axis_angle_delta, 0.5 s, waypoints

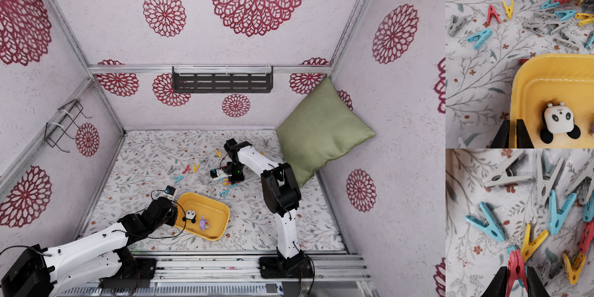R 363 -108 56, 1 14 -99, 99 16 3, 21. L 220 152 70, 65 -23 -72, -34 -94 0, 7. Camera -127 -61 883, 64 0 -77, -1 -100 0

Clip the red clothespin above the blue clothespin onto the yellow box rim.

right position: -4.5 -2.9 -0.8; rotation: -0.07 0.21 -0.98 7.7; gripper: 1.3
left position: -0.1 0.0 0.0; rotation: -0.04 -0.92 -0.39 0.5; gripper: 0.2
